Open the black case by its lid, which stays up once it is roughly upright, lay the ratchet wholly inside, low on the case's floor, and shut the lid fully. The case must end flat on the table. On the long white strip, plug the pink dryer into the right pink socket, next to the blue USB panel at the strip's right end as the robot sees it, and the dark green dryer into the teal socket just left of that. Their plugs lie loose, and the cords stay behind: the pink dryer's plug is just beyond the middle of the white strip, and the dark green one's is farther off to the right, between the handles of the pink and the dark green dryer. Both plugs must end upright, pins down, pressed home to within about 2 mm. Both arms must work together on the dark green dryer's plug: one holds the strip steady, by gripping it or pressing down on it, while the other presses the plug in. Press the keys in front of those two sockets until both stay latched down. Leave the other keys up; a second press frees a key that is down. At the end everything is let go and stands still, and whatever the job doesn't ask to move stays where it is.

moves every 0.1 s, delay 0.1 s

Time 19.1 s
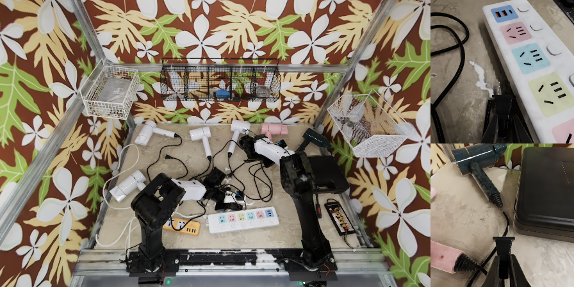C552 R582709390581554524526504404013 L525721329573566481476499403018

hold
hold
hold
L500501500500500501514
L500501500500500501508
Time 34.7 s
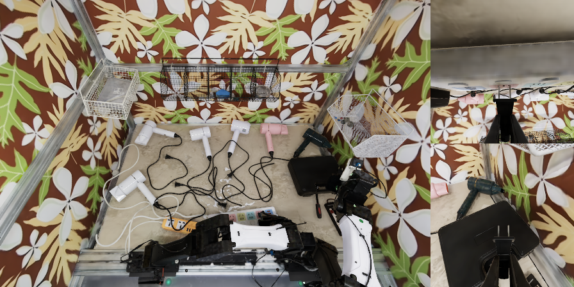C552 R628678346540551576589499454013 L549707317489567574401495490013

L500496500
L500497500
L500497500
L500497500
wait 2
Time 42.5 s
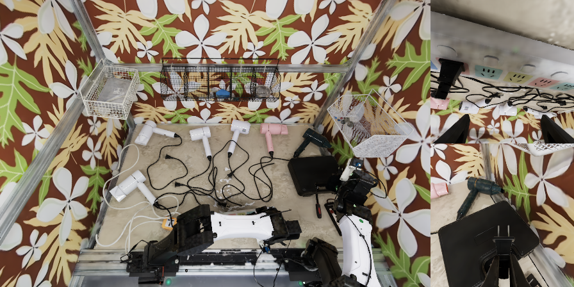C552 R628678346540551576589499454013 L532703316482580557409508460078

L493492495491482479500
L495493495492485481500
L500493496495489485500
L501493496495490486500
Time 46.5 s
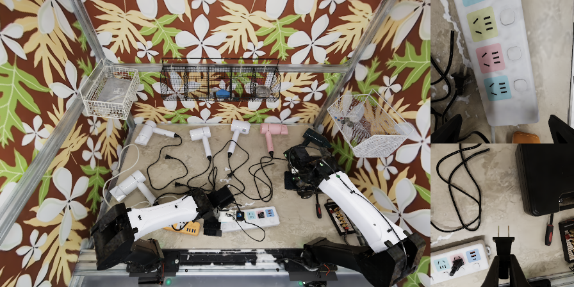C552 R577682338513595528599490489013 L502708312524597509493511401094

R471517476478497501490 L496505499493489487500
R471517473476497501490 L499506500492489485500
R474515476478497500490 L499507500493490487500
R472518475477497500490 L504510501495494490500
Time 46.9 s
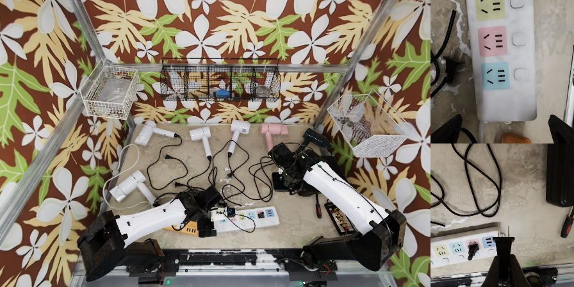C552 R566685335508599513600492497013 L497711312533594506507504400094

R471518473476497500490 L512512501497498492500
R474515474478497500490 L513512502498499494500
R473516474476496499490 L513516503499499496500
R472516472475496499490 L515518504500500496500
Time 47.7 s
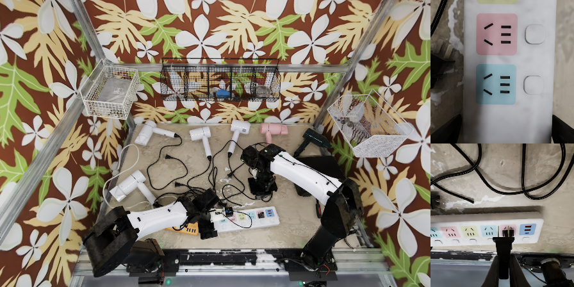C552 R544695329503598481600499509013 L499720312538592505514499401094

R486509475480497497490 L506502500
R494509474479497496490 L505503499499502499475
R500509473478498495490 L505503499499502499475
R504509474477498495490 L504502499499502499486
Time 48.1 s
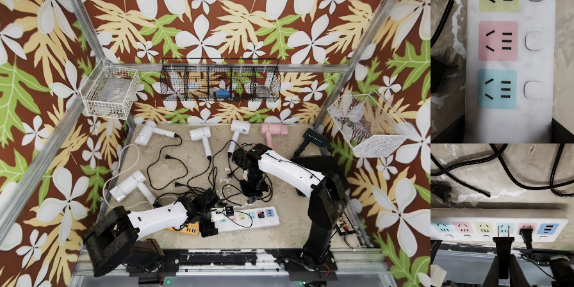C552 R537698327502595470599502511013 L500719313539592505514500401081

R506507475479498495490 L503502499500501499492
R508505476480498495490 L503502499500501499492
R510503477480498494490 L503502499500501500492
R511504477480498494490 L502502499
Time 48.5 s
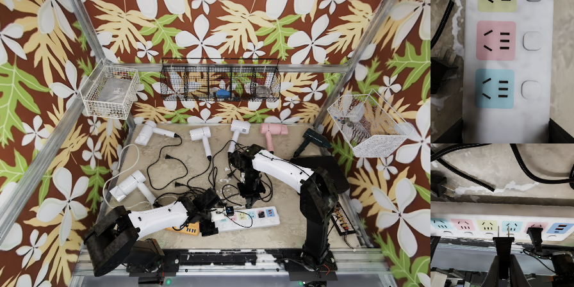C552 R536701324503591459599503513013 L500719313540592505513500401078

R512505477480499493490 L501502498
R512502479483499494490 L500502498
R512498480485499494490 L500502498
R512496482487499495490 L500502498
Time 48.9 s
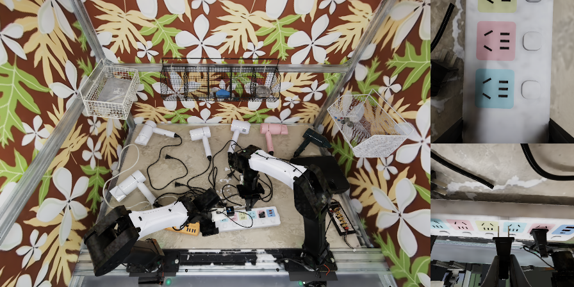C552 R536704323504587452599503513013 L501719313540591505513500401079

R511496483488500494490 L500502498
R511497484489500494490 L500502498
R511497484489500494490 L500502498
R510497485490500495490 L499502498
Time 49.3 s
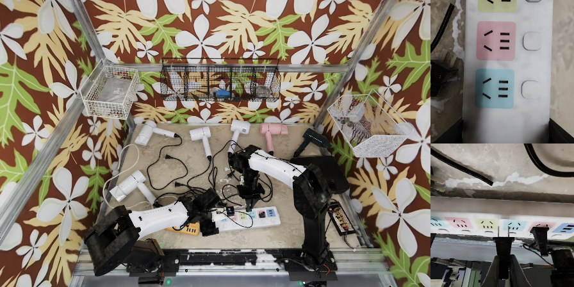C552 R536704322505586449599503514013 L501719313541591505513500401079

R510496487492500495490 L499502498
R509495488493500496490 L499502498
R509494488494500495490 L499502498
R509495488494500495490 L499502498
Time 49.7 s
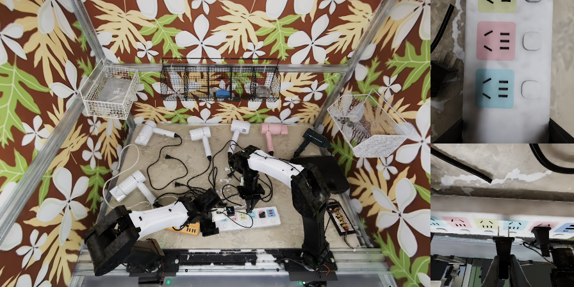C552 R536704321505585447599503513013 L501719313541591505513500401079

R510495489494500495490 L498502498
R510495489494500495490 L498502498
R509494489494500495490 L498502499
R508494490495500495490 L498502499
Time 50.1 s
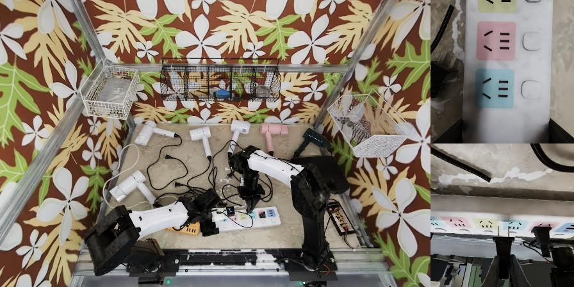C552 R537704321505584446599503513013 L501719313541591505513500401079

R508493490495500496490 L498502498
R508493490495500496490 L498502498
R508493490495500496490 L498502498
R508493491495500496490 L498502498
R508493491495500496490 L498502499
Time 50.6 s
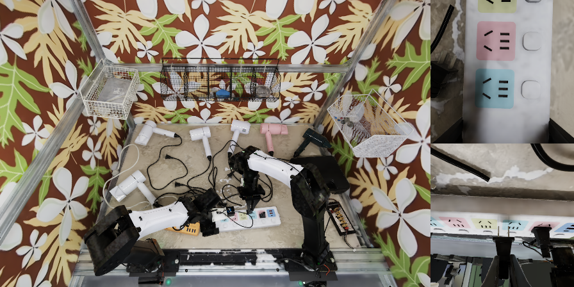C552 R537704321505584446599503513013 L501719313541591505513500401079

R507493491495500496490 L498502499
R508493491495500496490 L498502498
R508493491495500496490 L498502498
R508493491495500496490 L498502498
R508493491495500496490 L498502498
R510493489495500495490 L498502499
R512493488494500495490 L498502498
R514494486494500494490 L498502498
R515493486494500494490 L498502499
R515492486494500495490 L498502499
R514491486495501495490 L498502498
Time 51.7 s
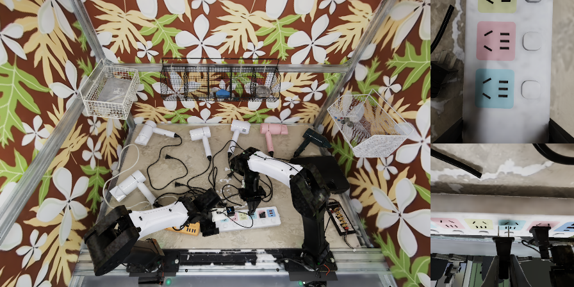C552 R538706319507582444599501513013 L501719313541591505513500401079

R515490486495501495490 L498502498
R514489486495501496490 L498502498
R512489490497500497490 L498502498
R509489492498500497490 L498502498
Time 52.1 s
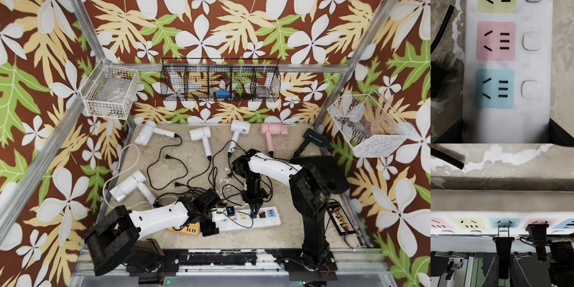C552 R541706317508580440599499512013 L501719313541591505513500401079

R507488493 L498502499
R507488493 L498502499
R507488493 L498502499
R507488492 L498502499
R507488493 L498502499
R508490493498499497490 L498502499
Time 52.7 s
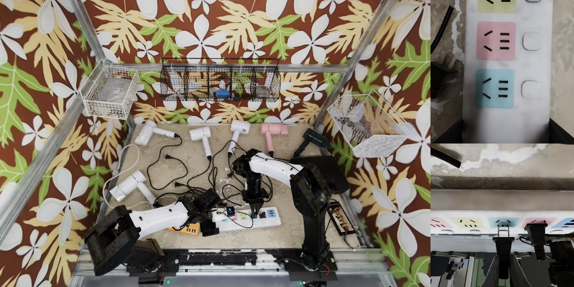C552 R541706317507580441599499511013 L501719313541591505513500401079

R508492493497500497490 L498502499
R507494493497500496490 L498502499
R507494493496500496490 L498502499
R506494493496500496490 L498502499
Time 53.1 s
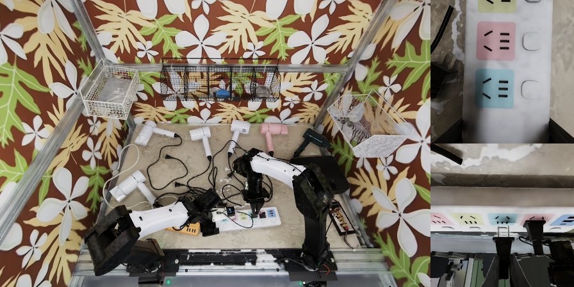C552 R541705317507581442599499512013 L501719313541591505513500401079

R506494493496500497490 L498502499
R506494493496500497490 L498502499
R506494493496500497490 L498502499
R506494493496500497490 L498502499
R505494493496500497490 L498502499
R506494493496500497490 L498502499
R506494493496500497490 L498502499
R506494493496500497490 L498502499
R505494492496500497490 L498502499
R505494492496500497490 L498502499
R506494493496500497490 L498502499
R506494493496500497490 L498502499
R506494493496500497490 L498502499
R504494493496500497490 L498502499
R503495494496499497490 L498502499
R503495494496499497490 L498502499
R504495495496500497490 L498502499
R504495495496500497490 L498502499
R504495495496500497490 L498502499
R503495495496500497490 L498502499
R503495495496500497490 L498502499
R504495495496500497490 L498502499
R504495494496500497490 L498502499
R505496493496500496490 L498502499
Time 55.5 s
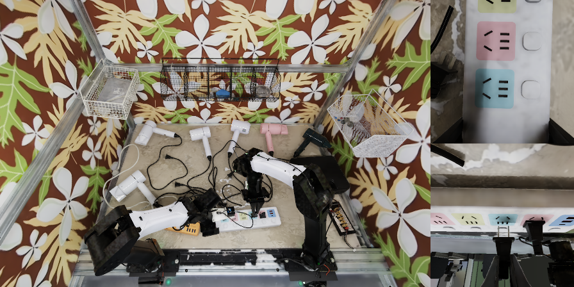C552 R541705317507581442599500512013 L501719313541591505513500401079

R505496493496500496490 L498502499
R505496493496500496490 L498502499
R505496493495500496490 L498502499
R505496492495500496490 L498502499
R506496492495500496490 L498502499
R506495491495500496490 L498502499
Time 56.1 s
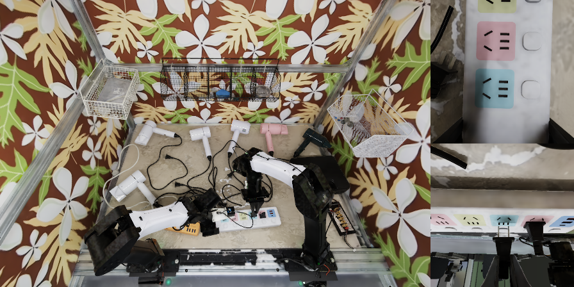C552 R541705318507581442599500512013 L501719313541591505513500401079

R506495491496500496490 L498502499
R506495492496500496490 L498502499
R507495492496500496490 L498502499
R507495492496500497490 L498502499
R507495493496500497490 L498502499
R507495493496500497490 L498502499
R507494493496500497490 L498502499
R507494493496500497490 L498502499
R507494492496500497490 L498502499
R507495492496500497490 L498502499
R507495492495500496490 L498502499
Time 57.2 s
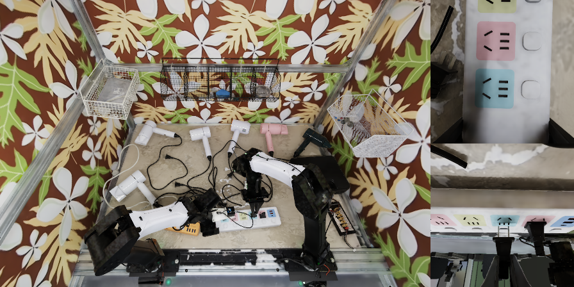C552 R541705317507581442599499512013 L501719313541591505513500401079

R507495492495500496490 L498502499
R507495493496500496490 L498502499
R506495492496500497490 L498502499
R506495492496500497490 L498502499
R506495493496500497490 L498502499
R506494493496500497490 L498502499
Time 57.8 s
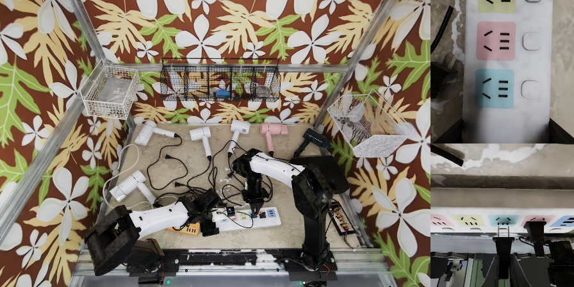C552 R541705317508581442599499512013 L501719313541591505513500401079

R506494493496500497490 L498502499
R505494493496500497490 L498502499
R506494493496500497490 L498502499
R506494493496500497490 L498502499
R505494493496500497490 L498502499
R505494493496500497490 L498502499
R505494493496500497490 L498502499
R506494493496500497490 L498502499
R505494493496500497490 L498502499
R506494493496500497490 L498502499
R506494493496500497490 L498502499
R506494493496500497490 L498502499
R505494493496500497490 L498502499
R505494493496500497490 L498502499
R505494493496500497490 L498502499
R506494493496500497490 L498502499
R505494493496500497490 L498502499
R505494493496500497490 L498502499
R505494493496500497490 L498502499
R506494493496500497490 L498502499
R505494494496500497490 L498502499
R505494495496500497490 L498502499
R505494495496500497490 L498502499
R505494495496500497490 L498502499
R504494495497500497490 L498502499
R505494495497500497490 L498502499
R505494495497500497490 L498502499
R505494494496500497490 L498502499
R505494494496500497490 L498502499
R506494493496500497490 L498502499
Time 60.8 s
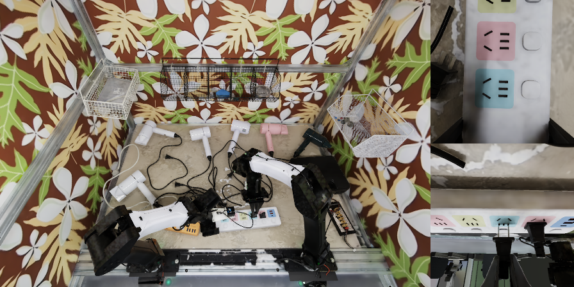C552 R541705317508581442599499512013 L501719313541591505513500401078

R506494492496500497490 L498502499
R506494493496500497490 L498502499
R506494493496500497490 L498502499
R506494492496500497490 L498502499
R506494492496500497490 L498502499
R506494492496500497490 L498502499
R506494492496500497490 L498502499
R506494493496500497490 L498502499
R507494493496500497490 L498502499
R506494493496500497490 L498502499
R506494492496500497490 L498502499
R506494492496500496490 L498502499
R506494492496499496490 L498502499
R506494492496499496490 L498502499
R506494493496500496490 L498502499
R507494493496500496490 L498502499
R507494493496500496490 L498502499
R506496493495500496490 L498502499
R507498493495500495490 L498502499
R506500493494500495490 L498502499
R506501493494500494490 L498502499
R506500493494500495490 L498502499
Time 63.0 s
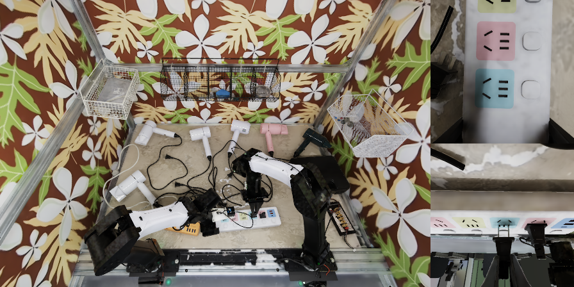C552 R541706317508580441599499512013 L501719313541591505513500401078

R506498494495500496490 L498502499
R506496494496500496490 L498502499
R506496494496500496490 L498502499
R506496494496500496490 L498502499
R506496494496500496490 L498502499
R505496494496500496490 L498502499
R506496494496500496490 L498502499
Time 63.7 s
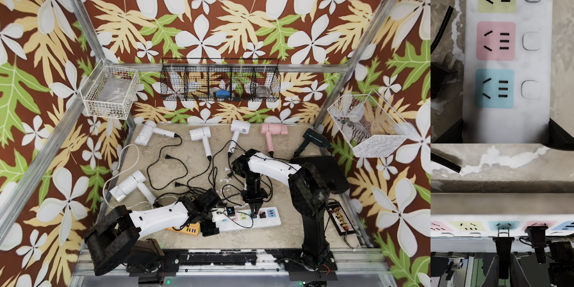C552 R541707317509579440599498512013 L501719313541591505512500401078

R506495494496500497490 L498502499
R506494494496500497490 L497502499
R505494494496499497490 L498502499
R505494494496499497490 L497502499
R505493494497500497490 L497502499
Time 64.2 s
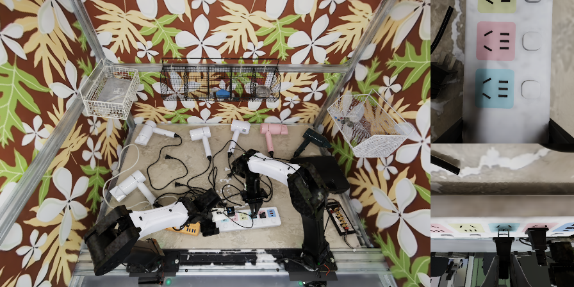C552 R541707317509579439599497512013 L501719313541591505512500401078

R506493494497500497490 L498502499
R506492494497500497490 L498502499
R506492494497500497490 L497502499
R505492493497500497490 L497502499
R505492493497500497490 L497502499
R505493494497500497490 L497502499
R506493494497500497490 L497502499
R506493494497500497490 L498502499
R505493493497500497490 L497502499
R505493493497500497490 L497502499
R505493494497500497490 L498502499
R506493494497500497490 L497502499
R506496496497501499490 L497502499
R505499498497502500490 L497502499
R505505499 L497502499
R504510500499501500490 L497502499
R504512500 L497502499
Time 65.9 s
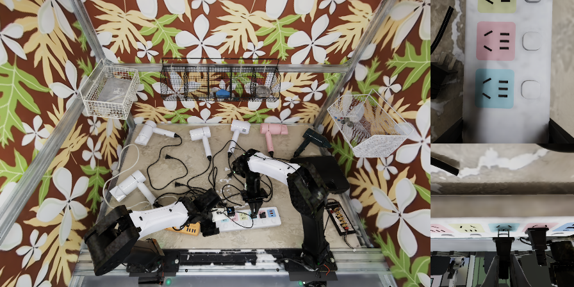C552 R541707317508579439599498511013 L502719313541591505513500401078

R503516501 L497502499
R503517503501499500490 L497502499
R503519504 L497502499
R503519504 L497502499
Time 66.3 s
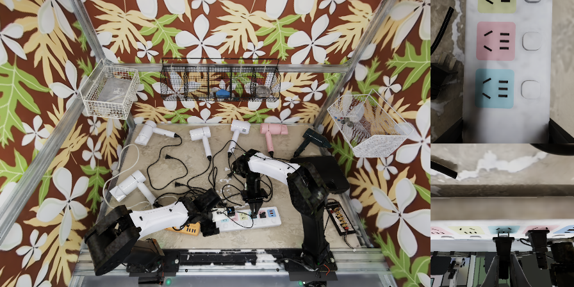C552 R541708317508579439599498510013 L502719313541591505512500401078

R502521505501498499490 L497502499
R502524506 L496502498
R502525506502498499490 L496502498
R502524506 L497502498
R502524506 L497502499
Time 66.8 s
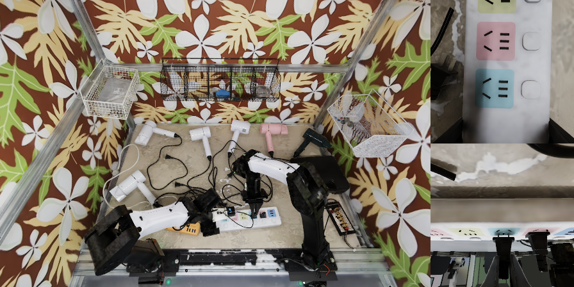C552 R541709317508578439599498510013 L502719313541591505512500401078

R502524506 L496502498
R502524506 L497502499
R502523506503499499490 L497502499
R502523506503499499490 L497502499
R501523506503498499490 L497502499
R501523506503498499490 L497502500
R501523507503498499490 L497502500
R501523507503498499490 L497501499
R501526507503498499490 L497502499
R500529507503498499490 L497502500
R500531507503498499490 L497502500
R500534508503498499490 L497502499
R500534508503498499490 L497501499
R499533508503498499490 L497501499
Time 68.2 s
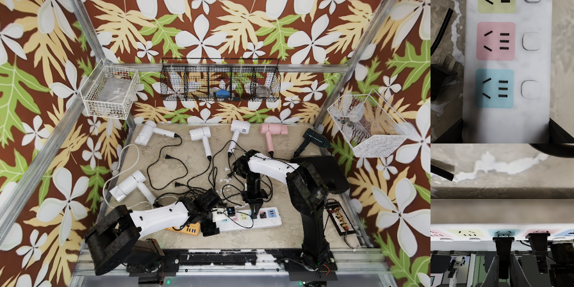C552 R541709317508578438599498510013 L502719313541591505512500401078

R499533508504498499490 L497501500
R499530508504498500490 L497501500
R500529509505498500490 L497502500
R500529509505498500490 L498501499
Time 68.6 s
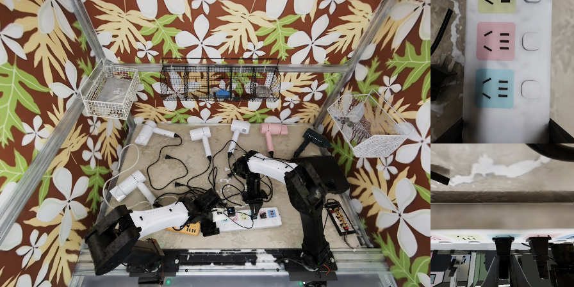C552 R542710317508577436599498510013 L502719313541591505512500401078

R499529509505498500490 L498501499
R499529509505498500490 L498501499
R499529509506498500490 L498501499
R499529509506498500490 L498501499
R499529509505498500490 L498501499
R499529509506498500490 L498501499
R499529509506498500490 L498501499
R499529509506498500490 L498501499
R500529509506498500490 L498501499
R501523507504498499490 L498501499
R502517504503499499490 L498501499
R502511502501499499490 L498501499
R503505499500499498490 L498501499
R504499496498499498490 L498501499
R505493494497500497490 L498501499
R506494494496500497514 L498501499
R505494493496500497514 L499501498
R505494493496499497512 L499501498
R504493493496500498500 L498501499
R503493493496500498500 L498501499
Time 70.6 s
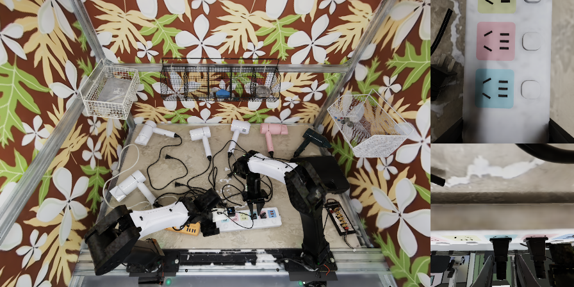C552 R542710317509577437599497511025 L502719313541591505512500401078

R503493492496500498500 L498501499
R503493492496500498500 L498501499
R503493493496501498500 L498501499
R503483494503501499500 L498501499
R503472496510501500500 L499501498
R503462497516501501500 L499501499
R504459498520501501500 L498501499
R505469496520501499494 L498501499
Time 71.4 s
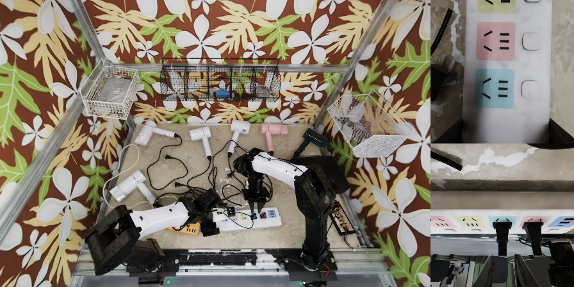C552 R542705318507582444599499510025 L502719313541591505512500401078

R505481496521501498494 L498501499
R504493496522502499488 L498501499
R500500500525502501491 L498501499
R494508508528502504491 L498501499
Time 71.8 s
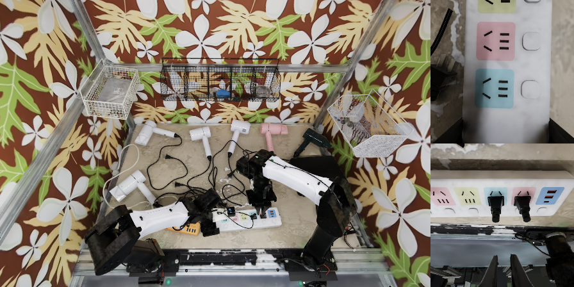C552 R544695314508591459599496511016 L502719313541591505512500401078

R485514516529502508495 L499501498
R479517523529502510500 L499501498
R475518526526503512495 L498501499
R473517528524503513500 L498501499
